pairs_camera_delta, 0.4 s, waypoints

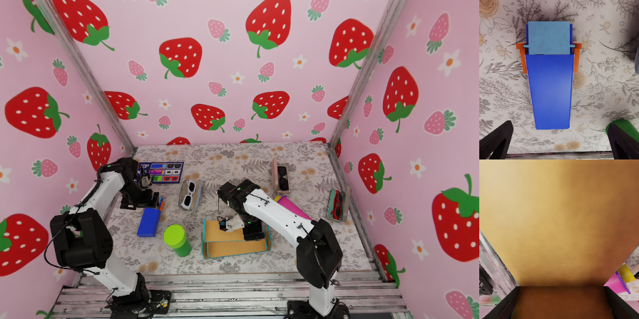R 62 254 781, 26 60 76, -7 -77 63, 80. L -388 196 873, 7 63 78, 100 -4 -5, 96. Camera 900, -2 -65 -76

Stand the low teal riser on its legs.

R: position x=-56 y=-20 z=+11 rotation rx=+6.5 ry=-11.7 rz=+24.0 grip=-42 | L: position x=+83 y=-30 z=-90 rotation rx=+26.1 ry=+20.5 rz=-3.1 grip=+1
